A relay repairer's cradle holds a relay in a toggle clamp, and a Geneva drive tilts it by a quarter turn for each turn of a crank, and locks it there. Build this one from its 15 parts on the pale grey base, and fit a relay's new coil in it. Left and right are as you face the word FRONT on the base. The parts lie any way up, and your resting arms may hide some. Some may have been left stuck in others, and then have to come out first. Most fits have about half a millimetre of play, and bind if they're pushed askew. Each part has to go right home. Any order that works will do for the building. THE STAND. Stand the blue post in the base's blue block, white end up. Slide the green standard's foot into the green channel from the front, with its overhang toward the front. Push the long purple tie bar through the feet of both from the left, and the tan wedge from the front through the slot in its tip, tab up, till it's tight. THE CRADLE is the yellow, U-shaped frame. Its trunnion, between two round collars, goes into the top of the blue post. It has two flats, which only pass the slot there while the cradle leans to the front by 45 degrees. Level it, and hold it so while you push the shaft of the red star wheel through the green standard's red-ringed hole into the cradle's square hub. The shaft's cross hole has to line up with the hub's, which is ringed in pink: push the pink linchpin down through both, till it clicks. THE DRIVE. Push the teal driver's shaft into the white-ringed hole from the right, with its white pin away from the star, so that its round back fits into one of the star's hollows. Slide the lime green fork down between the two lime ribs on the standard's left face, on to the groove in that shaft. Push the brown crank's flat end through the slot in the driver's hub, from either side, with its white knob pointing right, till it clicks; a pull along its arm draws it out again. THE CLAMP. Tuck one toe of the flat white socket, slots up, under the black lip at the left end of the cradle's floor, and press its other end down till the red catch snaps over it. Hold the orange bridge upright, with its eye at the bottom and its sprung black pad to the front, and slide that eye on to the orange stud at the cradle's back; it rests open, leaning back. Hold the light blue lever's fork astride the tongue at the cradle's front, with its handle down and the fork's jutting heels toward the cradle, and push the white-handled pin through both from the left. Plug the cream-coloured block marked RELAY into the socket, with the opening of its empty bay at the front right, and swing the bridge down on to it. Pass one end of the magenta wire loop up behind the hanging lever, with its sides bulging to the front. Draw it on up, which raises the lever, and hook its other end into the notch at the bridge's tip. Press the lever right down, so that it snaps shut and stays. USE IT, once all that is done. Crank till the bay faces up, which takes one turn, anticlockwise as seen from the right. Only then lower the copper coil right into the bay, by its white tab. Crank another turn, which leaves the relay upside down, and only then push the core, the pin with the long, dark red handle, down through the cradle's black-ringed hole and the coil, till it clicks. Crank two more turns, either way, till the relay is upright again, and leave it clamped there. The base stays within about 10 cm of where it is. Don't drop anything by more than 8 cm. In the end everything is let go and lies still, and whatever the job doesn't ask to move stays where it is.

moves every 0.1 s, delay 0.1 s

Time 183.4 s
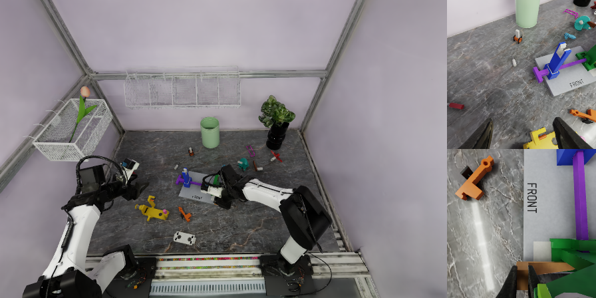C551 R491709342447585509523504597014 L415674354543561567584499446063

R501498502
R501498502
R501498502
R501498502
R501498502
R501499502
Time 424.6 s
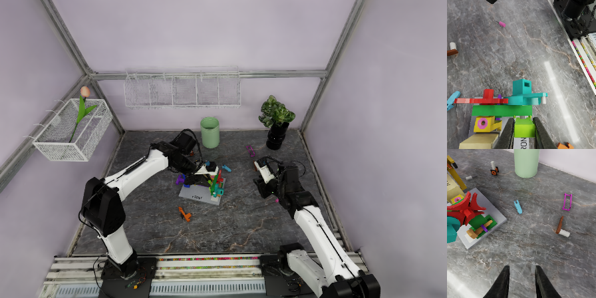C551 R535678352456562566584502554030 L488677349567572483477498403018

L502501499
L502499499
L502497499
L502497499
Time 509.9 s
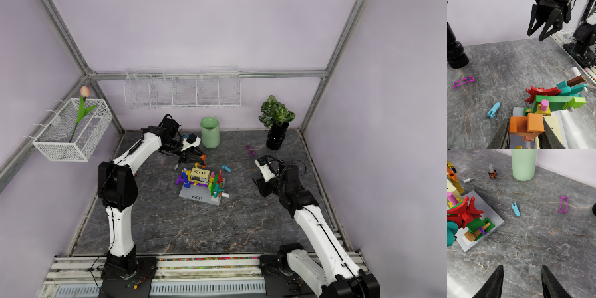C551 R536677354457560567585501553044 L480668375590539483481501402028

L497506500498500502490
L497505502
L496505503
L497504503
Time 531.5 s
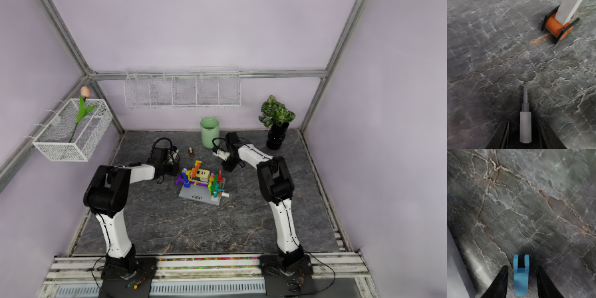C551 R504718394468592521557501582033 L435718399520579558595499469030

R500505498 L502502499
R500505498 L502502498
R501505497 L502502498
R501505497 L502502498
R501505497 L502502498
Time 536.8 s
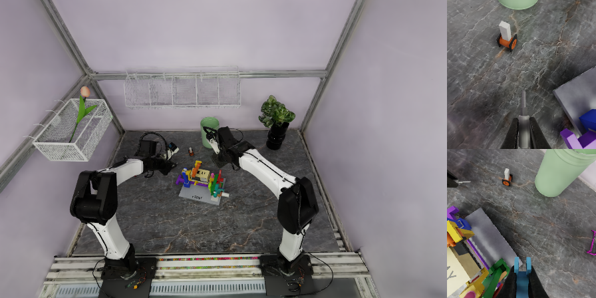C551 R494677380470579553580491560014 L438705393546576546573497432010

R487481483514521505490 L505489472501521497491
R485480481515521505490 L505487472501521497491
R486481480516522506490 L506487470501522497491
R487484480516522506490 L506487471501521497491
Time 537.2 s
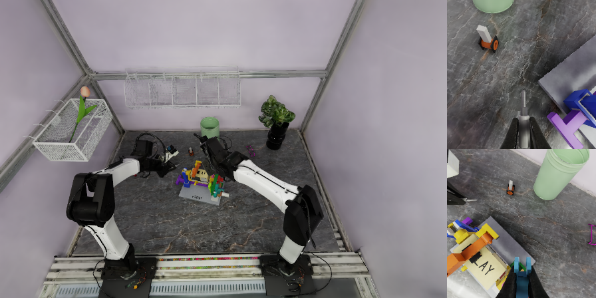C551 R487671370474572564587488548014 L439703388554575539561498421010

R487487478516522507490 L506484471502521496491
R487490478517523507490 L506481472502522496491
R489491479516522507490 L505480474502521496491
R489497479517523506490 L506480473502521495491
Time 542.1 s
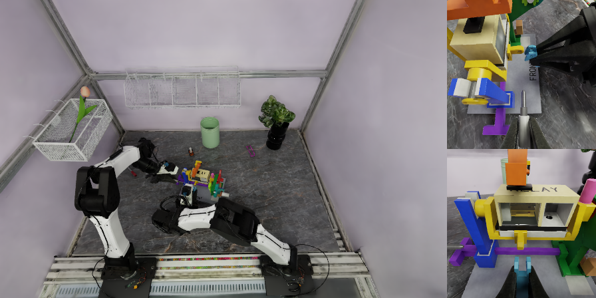C551 R467702353522521595597500477014 L447694362572568486476505403010

R498490501
R498490501
R498490501
R498491501
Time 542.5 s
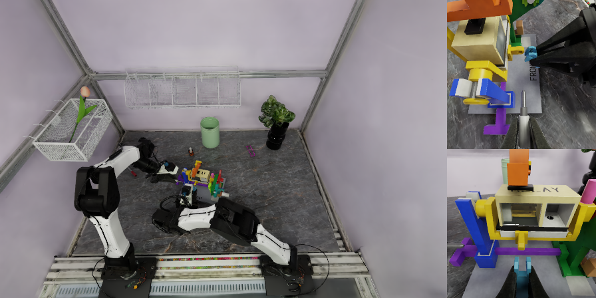C551 R467702353522520595597500477014 L447694362572568487476506403010

R499491500
R499493500
R499496500
hold
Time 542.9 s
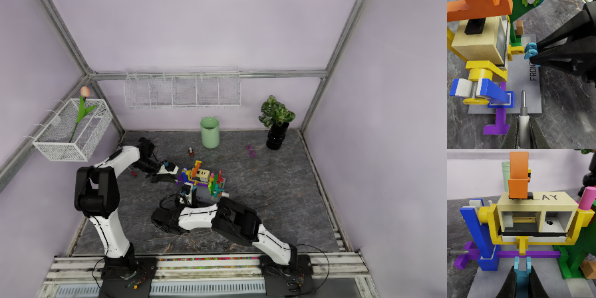C551 R467700353522520595597502477014 L447694362572568487476506403010

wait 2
R500500502
R500500504
R500500505499500501490
R501501505
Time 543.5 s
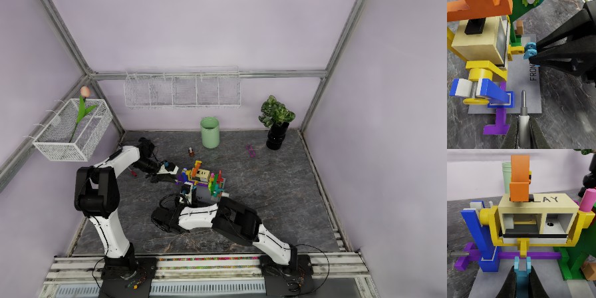C551 R466700354522520595597502477014 L447694362572568487476506403010

R502501505
R502501506
R501501506
R500502505
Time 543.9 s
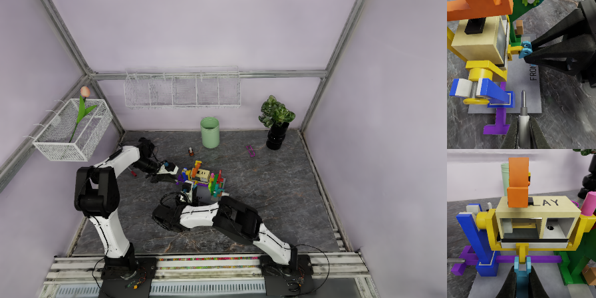C551 R467699356523520595597502477014 L447694362572568487476506403010

R500503503497499500490
R500503503497499500490
R499503502
R499503501
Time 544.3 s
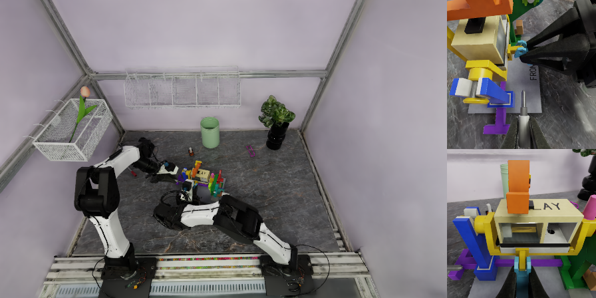C551 R467699357523520595597501476014 L447694362572569487476506403010

R499503501
R499503501
R499503501
R499503500
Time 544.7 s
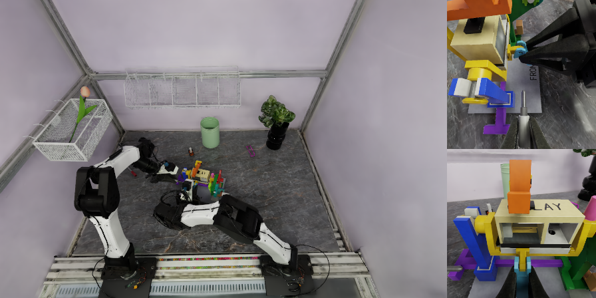C551 R467699357523520595597501477014 L447694362572569487476506403010

R499503500
R499503500
R500502499
R500502499
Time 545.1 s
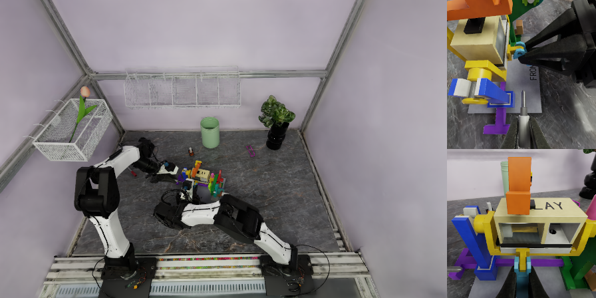C551 R467700357522522595597501477014 L447694362572569487476506403010

hold
hold
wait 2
L507501500501500500491
L514501500502500501491
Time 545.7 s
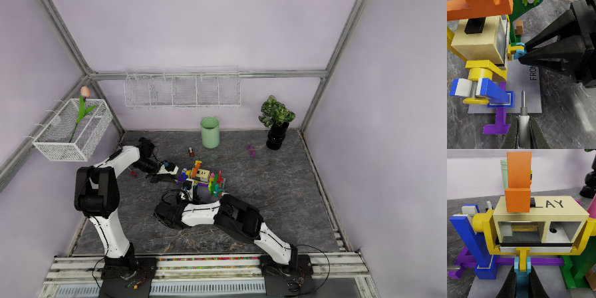C551 R467700357522522595597502477014 L447694362572569487477506403010

L520501500
L520499501503499502491
L514498503503498501491
L510499503503498501491
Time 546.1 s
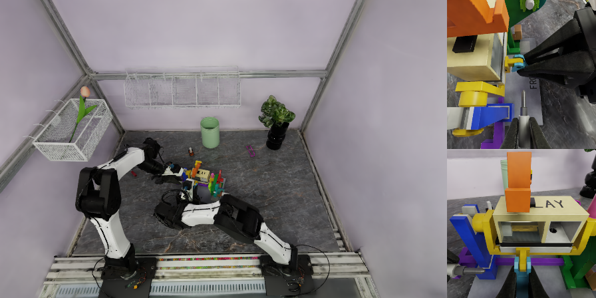C551 R467700357522522595597502477014 L453695361571569486475506403010

L509499504
L509499503
L510499502
L507498502
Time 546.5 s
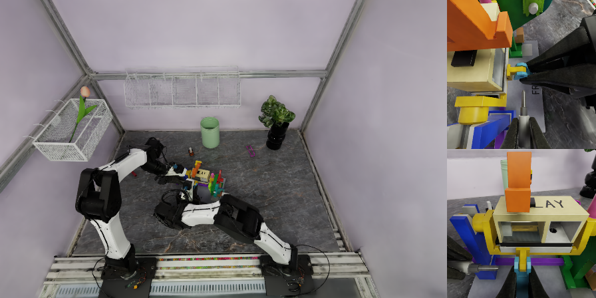C551 R467700357522522595597502477014 L456695361570570487476507403010

L506498502
L505498502
L505498501
L505497501
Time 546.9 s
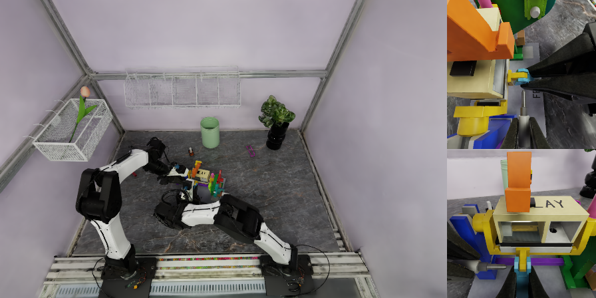C551 R467700357522522595597502477014 L457695360570570488476506403010

L504497501
L502497502
L502498502
L502498502
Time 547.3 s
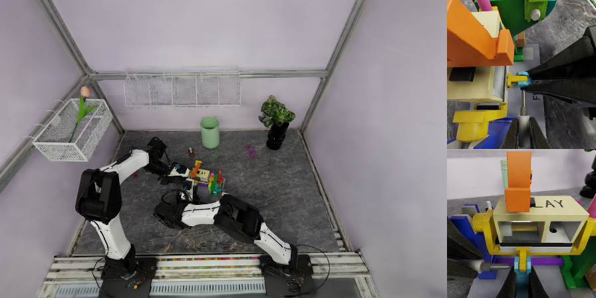C551 R467700357522522595597501477014 L458695360570570488477507403010

L502498502
L501498501
hold
hold
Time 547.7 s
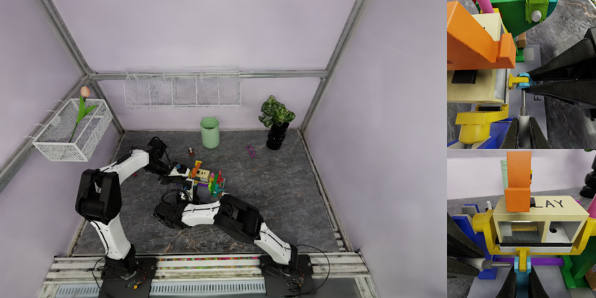C551 R467700357522522595597501477014 L458695360570570489477508403010

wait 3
L501500498498501500491
L503500496497501499491
L504500496497501498491
L505500496497502498491
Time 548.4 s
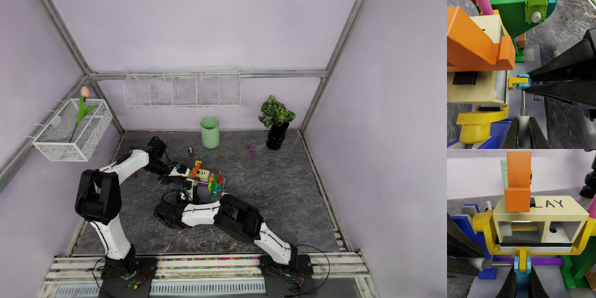C551 R467700357522522595597501477014 L459694360570570489476508403010

L506500498498501498491
L507500499
L507500500
L507500501499500498491
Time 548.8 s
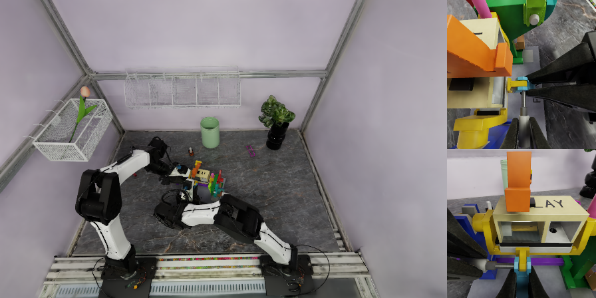C551 R467700357522522595597501477014 L459694360570570488476508403010

L507500500
L507501499
L505501499
L503501500
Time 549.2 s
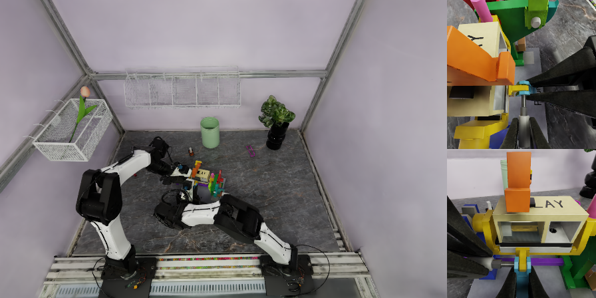C551 R467700357522522595597501477014 L461694360570570488476508403010

hold
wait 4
R499500500501499500490 L503500500500500499491
L506499500
L507499500
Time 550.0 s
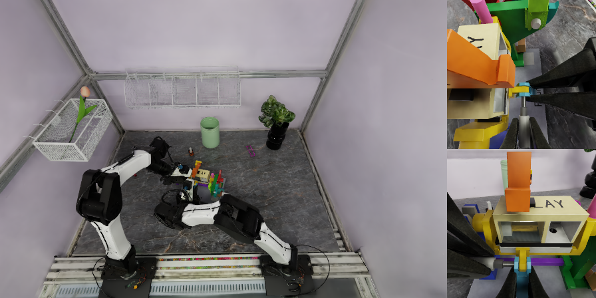C551 R468700357522522595597501477014 L461694360570570488476508403010

L508499499500500498491
L507499499
L506499499
L505499499
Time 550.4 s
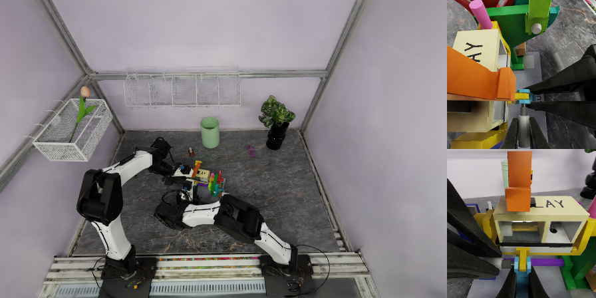C551 R467700357521521595597501478014 L463695359571569488476507403010

L506499499500500499491
L506499499
L506499499
L504499499
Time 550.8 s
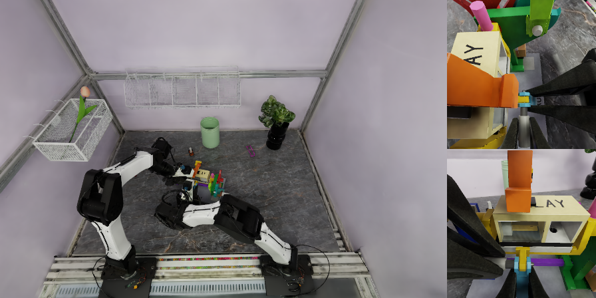C551 R468700357521521595598501478014 L464695359571569487477506403010

L502499499500501501491
L502499499
L502499500
L502499500
L502499500
L502499500
L502499500
L502499500
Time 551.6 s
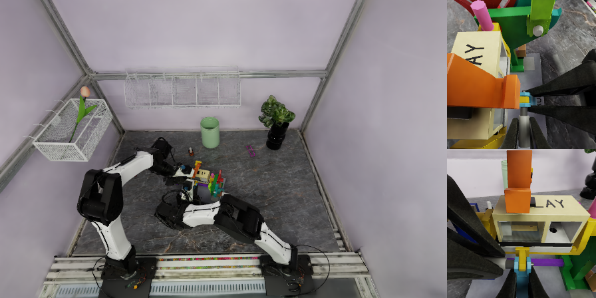C551 R468700357522521595597501478014 L464695359571569487477506403010

L502500500
L502500500
L502500500
L502500500
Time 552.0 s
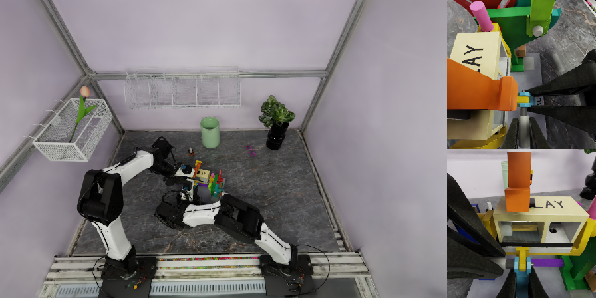C551 R468700357522521595597501478014 L464695359570570487477506403010

L502501500
L502500500
R500500500500499500514 L501500499500500500514
R500500500500499500509 L499500499500500500508
R499498493500500499507 L494495499499500500505
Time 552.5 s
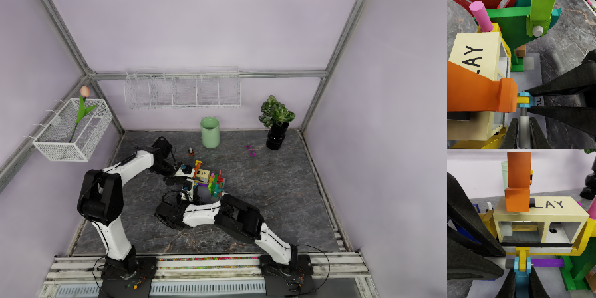C551 R468700357522521595597501478019 L464695359570570487476506403015

R497496487 L491490500
R498497487499500497500 L490490500
R499499484499500496500 L487490500
R501502485500500495500 L485492500
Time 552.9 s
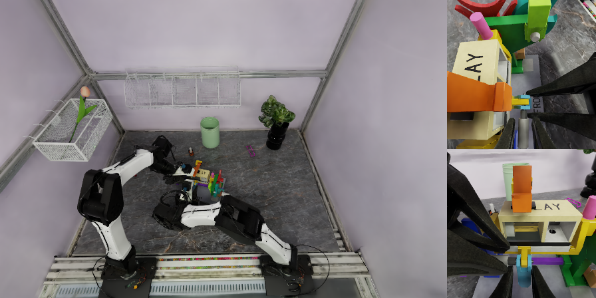C551 R466698355521522595597504478023 L464692359570570486474506404017

R503504486500501494500 L483492501
R505507488500501493500 L484494502
R505509489500501493500 L485495502
R505513488499500492500 L485495502
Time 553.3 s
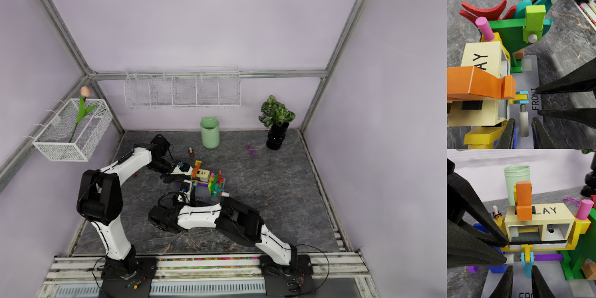C551 R465695353520522595597508478023 L462690359571569485474506404017

R503514487499500491500 L484494502
R502514487499500491500 L484495503
R503515490499500491500 L486497502
R506517493499500490500 L488499501
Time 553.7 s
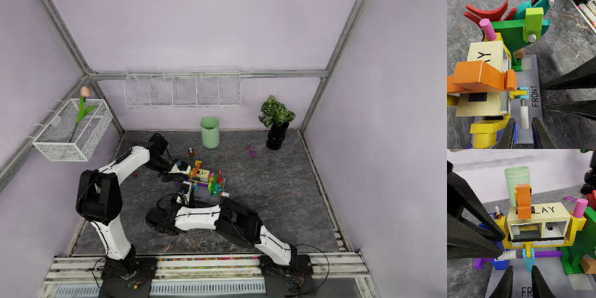C551 R464693350520522595597511478023 L461688360571569485474506404017

R507518495499500489500 L489500501
R506518496499500489500 L490500501
R506518496499500489500 L490500502
R506518496499500489500 L491500502
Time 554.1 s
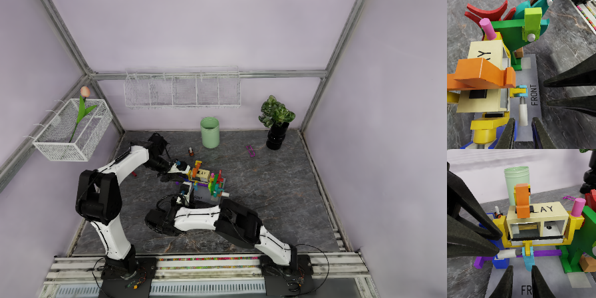C551 R464694350520522595597510477023 L460688360571569485474506404017

R505515496500499491500 L495500501
R503508497500499494500 L498500500
R502502498500499497500
hold
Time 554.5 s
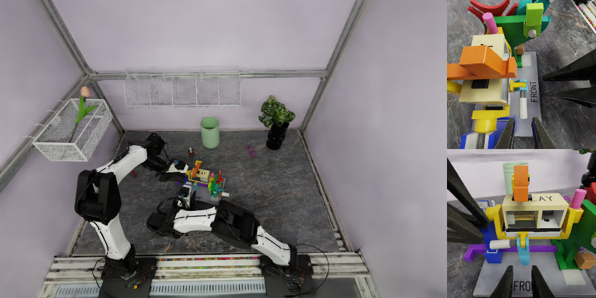C551 R465698349521521595597503478023 L458688360571569486476505403017

hold
hold
hold
hold
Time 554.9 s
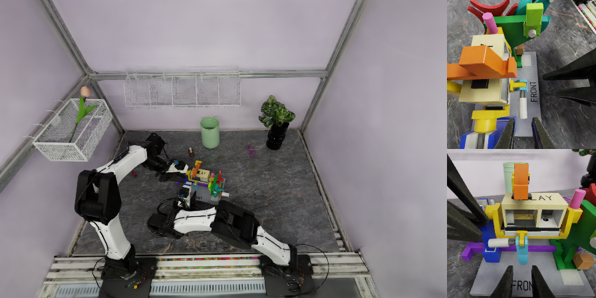C551 R466698349521521595598501478023 L458688360571569486476505403017

R499498500
hold
R502484502500501499522 L496499500499500499483
R505471503499501498522 L492498500498499498483
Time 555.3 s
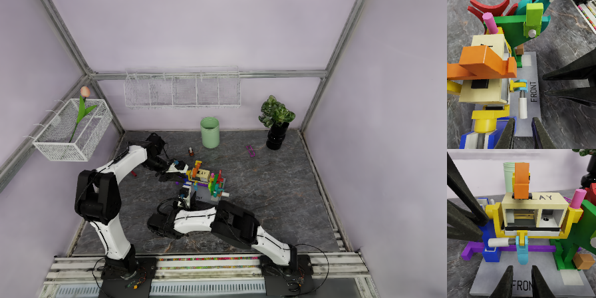C551 R466698349521521595598500478027 L458688360571569486476505403011

R506457505498500499512 L492501501494496494495
R507445508498499501500 L495504501490492491500
R507442509498499503500 L500505499487491489500
R511447513496498503500 L503508498486491487500
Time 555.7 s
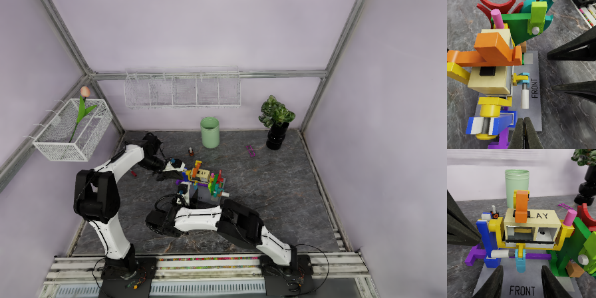C551 R466688349520521596598498479044 L455688361573567487480503402000

R515456518494497502500 L504510499486490486500
R515465519493496502500 L504511501487490487500
R518469522492494503500 L504511502487490487500
R518473525492492503500 L505510502487490487500
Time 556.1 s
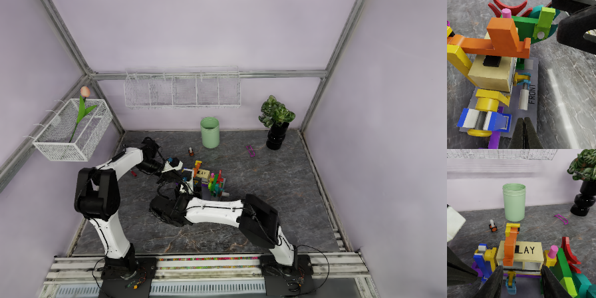C551 R472674353519524595598498481044 L455690361581558487489493401000

R519475526491491503500 L504510501487489487500
R519478530491490504500 L504509500487489486500
R519482531491488504500 L503508501487489486500
R520487530491487504500 L503507502487490486500
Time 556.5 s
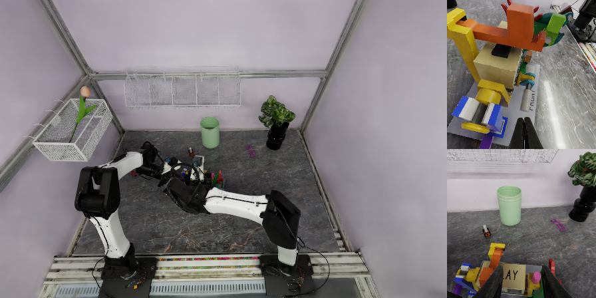C551 R482667361516531594599496485044 L455693362587549489497483402000

R519491531491486504500 L503505502488491488500
R518493531492486505500 L503503500489492490500
R517494531492486505500 L502501499490493491500
R517497531493486505500 L501500499492495493500
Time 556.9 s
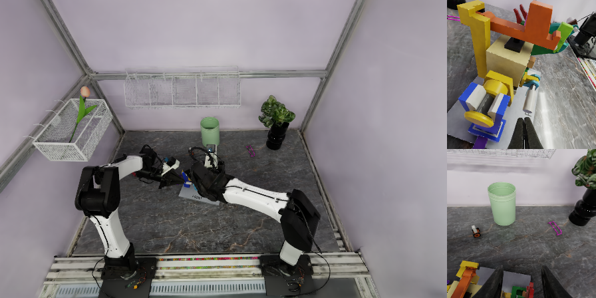C551 R493666371511540591599494491044 L455695362591540492503473404000

R516498531494485506500 L501499500495496494500
R516499529494485506500 L501499500497497495500
R516499529495485506500 L501500498497498496500
R515498530495485507500 L501500498498499496500
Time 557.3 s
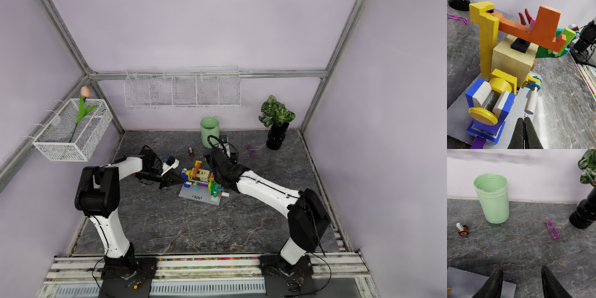C551 R504669380505548587600492498044 L455695363592538493506469405000

R515499529496485507500 L501499498498499496500
R514502529496485507500 L501500498498499497500
R512505529496485506500
R512509530496485505500
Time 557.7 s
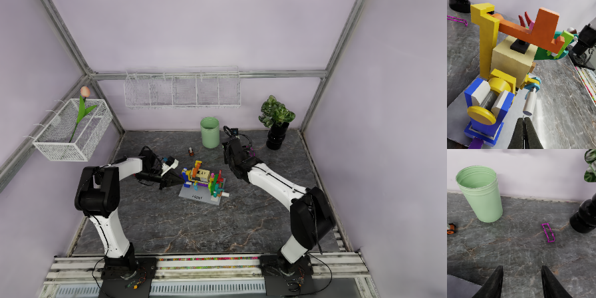C551 R515672389499555584600494505044 L455695362593535494506468406000

R502507523498487505500
R502507525498487505500
R504503528499488506500
R509503534500488506500
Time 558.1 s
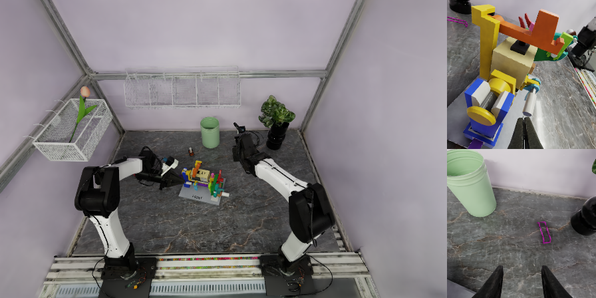C551 R522678395494561579599494512044 L455695362594534494506467406000

R515505537500489506500
R514508536500488506500
R511510535500487506500
R502502526502489506500
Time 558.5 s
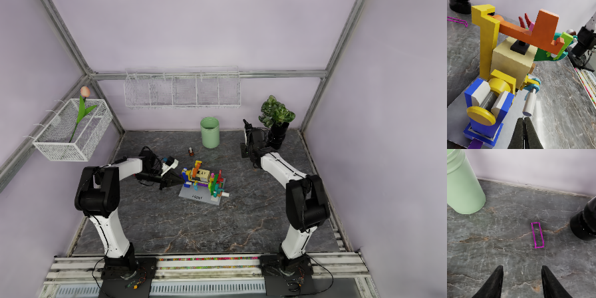C551 R532685403491566574599496516044 L455695362594534494506467406000

R501504525503489506500
R503506527503490505500
R508513532502490505500
R507508527503492505500
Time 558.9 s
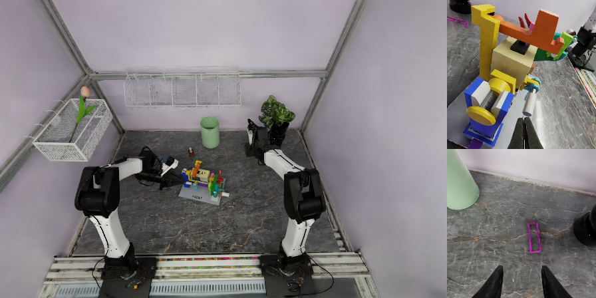C551 R536692408486569571597497522044 L455695362594534494506467406000

R506511524503492505500
R501511522504492505500
R501514525505493505500
R501515523504493505500
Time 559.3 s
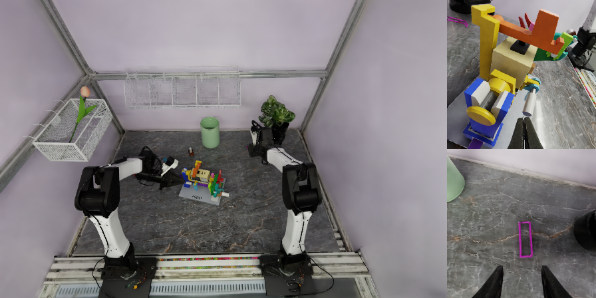C551 R541700412485572568597498525044 L455695362594534494506467406000

R501510519505495505500
R498504517506495505500
R495500515506495505500
R494502513505496505500
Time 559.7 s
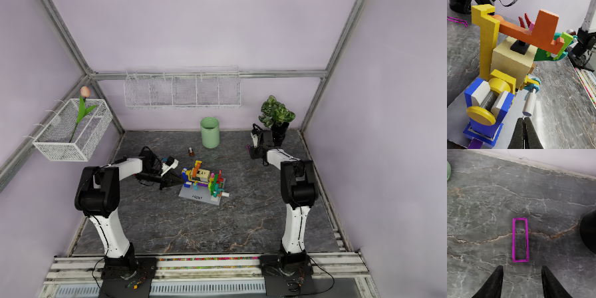C551 R543707415484573566596498526044 L455695362594534494506467406000

R495505511504496505500
R496505509503497505500
R497505508503497505500
R497507508503497505500
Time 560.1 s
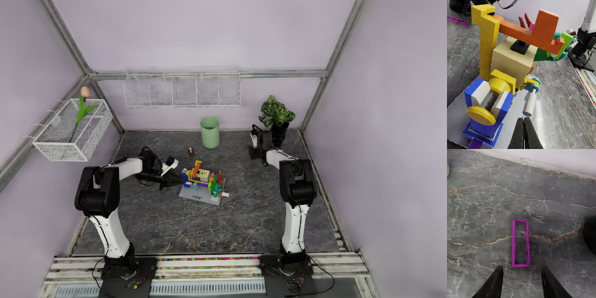C551 R543709416483573567596497527044 L455695362594534494506467406000

R497508507502497505500
R497506506502497505500
R497503506502497505500
R496500506503497505500
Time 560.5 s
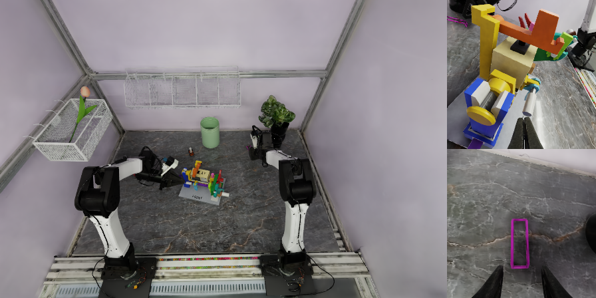C551 R543711416484573567596497527044 L455695362594534494506467406000

R496500506503496505500
R496500506503496505500
R496500506502497505500
R496501504502497505500
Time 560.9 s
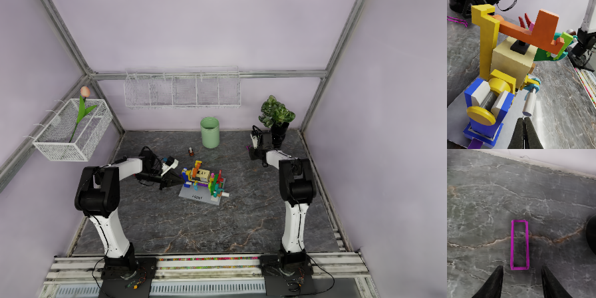C551 R543711416482572567596498527044 L455695362594534494506467406000

R496500503501498503500
R497498502501498502500
R498498501
hold
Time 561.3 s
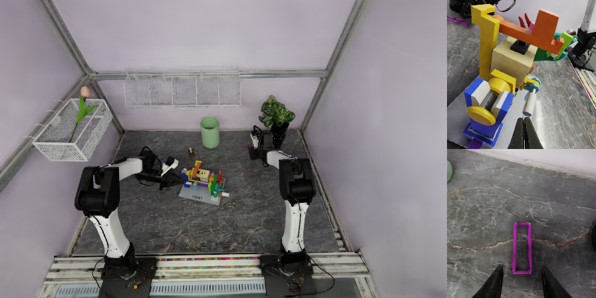C551 R542712417478571567595501530044 L455695362594534494506467406000

hold
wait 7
R498504508501501500500 L502500499
R496508513 L503501498500501500500
R495511514501501501500 L504501499
